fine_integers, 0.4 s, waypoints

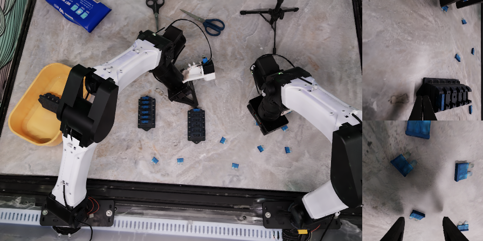R 257 -213 23, -5 -1 -100, -90 -43 5, 48. L 317 -17 31, -38 -57 -73, -84 -11 53, 0. Camera -2 -5 845, 31 3 -95, 1 -100 -3
25652,-21319,2254,26231,-16651,-568,4771,31720,-1730,3122,19107,-14249,514,0

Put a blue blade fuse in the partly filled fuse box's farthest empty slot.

26248,-21371,3077,23022,-22143,-1159,4174,31716,-1728,3122,19100,-14237,500,30
